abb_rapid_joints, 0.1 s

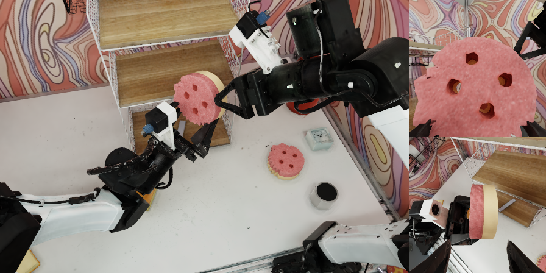R joints 25 68 98 -69 -19 6, 235 -137 400, 52 60 -60, 56 -78 -30, 65. L joints -54 98 45 74 1 1, 279 -83 321, 54 -76 36, -81 -58 -1, 78. Camera -123 -9 789, 58 -12 -81, -22 -98 -1
T_ROB_R: MoveAbsJ [25.2,68.0,97.8,-69.2,-18.8,6.5], vmax, fine, tool0;
T_ROB_R: g_MoveTo 65.2;
T_ROB_L: MoveAbsJ [-54.1,97.5,44.6,74.4,0.9,0.9], vmax, fine, tool0;
T_ROB_L: g_MoveTo 78.1;

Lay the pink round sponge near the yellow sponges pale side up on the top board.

T_ROB_R: MoveAbsJ [25.9,69.1,95.7,-65.9,-18.2,7.0], vmax, fine, tool0;
T_ROB_R: g_MoveTo 65.5;
T_ROB_L: g_MoveTo 38.3;
